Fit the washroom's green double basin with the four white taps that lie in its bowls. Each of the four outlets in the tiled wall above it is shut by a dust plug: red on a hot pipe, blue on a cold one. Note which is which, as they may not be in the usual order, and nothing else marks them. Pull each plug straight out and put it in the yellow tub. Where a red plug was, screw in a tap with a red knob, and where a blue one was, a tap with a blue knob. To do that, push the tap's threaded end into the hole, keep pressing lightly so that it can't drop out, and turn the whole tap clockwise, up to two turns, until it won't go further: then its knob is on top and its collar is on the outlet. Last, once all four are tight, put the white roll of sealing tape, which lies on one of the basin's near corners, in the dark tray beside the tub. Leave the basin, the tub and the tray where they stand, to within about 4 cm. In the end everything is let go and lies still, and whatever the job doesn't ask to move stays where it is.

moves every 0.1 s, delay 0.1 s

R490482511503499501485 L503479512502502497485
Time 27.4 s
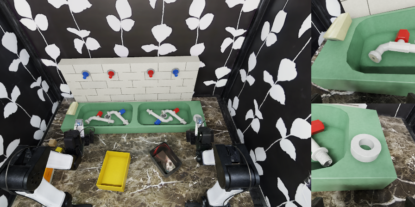C548 R557706383512545589599485494095 L394703380472534590595525520095

R479463521505498503485 L506459523505504494485
R471444532508497504492 L509437535508506492492
R470431537511498505500 L511428538510506490500
R472434534510499505500 L510436535506507490500
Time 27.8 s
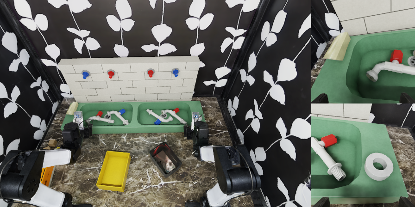C548 R549696390507541591599487498081 L397689388476529593596520518081

R473442530507499505500 L510444532503507489500
R473444529506499505500 L510446531503507489500
R473442530507500505500 L510442532504507489500
R472442531507500505500 L511442533504508489500
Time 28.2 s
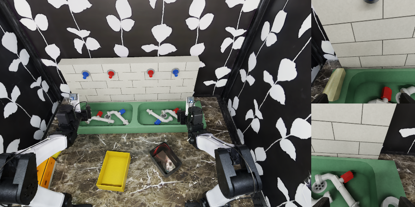C548 R539677400501532595600492502081 L400668400485522596599510513081

R471447531506499505500 L510444534504508489500
R478461525504500504500 L507468522500506492500
R485472518502501503500 L504489510498503494500
R491483512501501502500 L502505502496502496500
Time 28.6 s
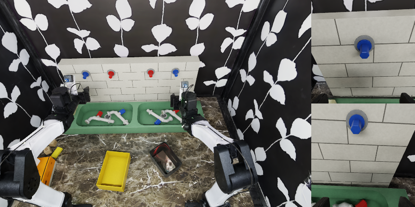C548 R529659410497524597600497504081 L402649410493515599600501507081

R493486510 L500506501497501497500
R494486509502501502500 L499502502
R495485508502501502500 L499499502
R495486507503501502500 L498498502
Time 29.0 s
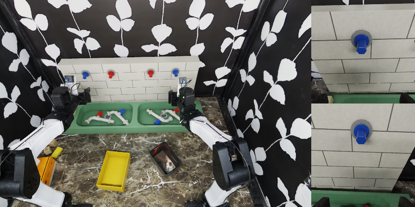C548 R527656412496524597600498504081 L403652410495519598600499506081

R495485507503501502500 L499496502
R495485507503501502500 L499495501
R495485507503501502500 L500495501
R496486506503501501500 L500497501
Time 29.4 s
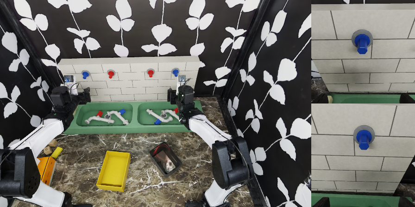C548 R526654413496523597600499505081 L403652410495519598600498506081

R497489505 L500498500
R498492504
R499492503
R499492503
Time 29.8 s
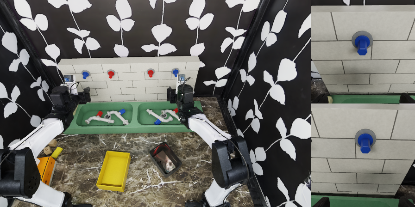C548 R525653414495522597600499505081 L403651410495519598600498506081

R499491503
R499492503
R500495502
hold
hold
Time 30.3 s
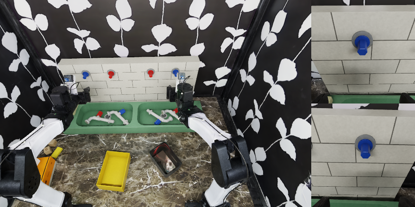C548 R525651415496520598600499504081 L403651410495519598600498506081

hold
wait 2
R500498514500500501463
R501496527500500501463
R501496538499500501480
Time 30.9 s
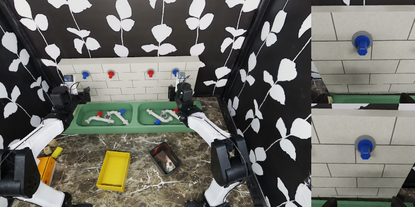C548 R524651417496520598600500504055 L403651410495519598600498506081

R502499538
R504502525
R502504521
R501505519498498500500
